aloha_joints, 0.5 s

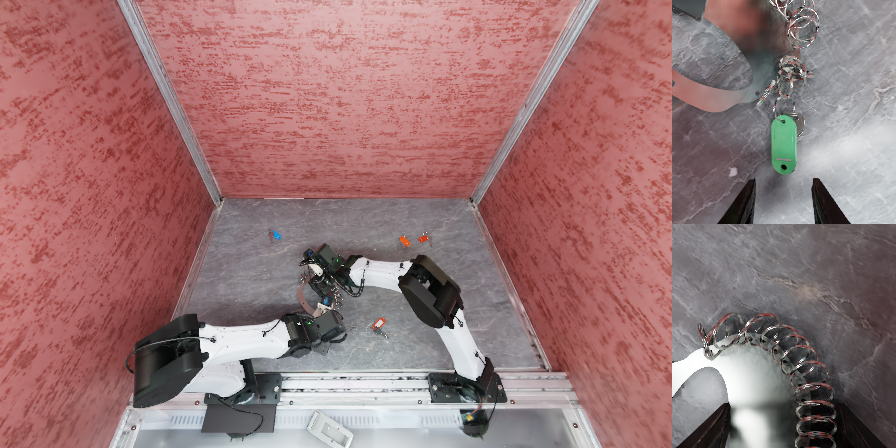R joints 52 128 88 -19 0 4, 333 109 14, 33 38 -86, 74 -67 -1, 68. L joints -66 74 32 -29 -17 -40, 142 105 42, 39 -15 -91, -39 -92 -1, 36. Camera -121 66 883, 63 -1 -77, -1 -100 1
[-1.145, 1.287, 0.550, -0.508, -0.295, -0.705, 0.39, 0.900, 2.238, 1.534, -0.326, 0.007, 0.064, 0.74]

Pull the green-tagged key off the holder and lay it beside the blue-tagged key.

[-1.149, 1.279, 0.569, -0.515, -0.319, -0.711, 0.39, 0.895, 2.236, 1.525, -0.338, 0.016, 0.073, 0.30]
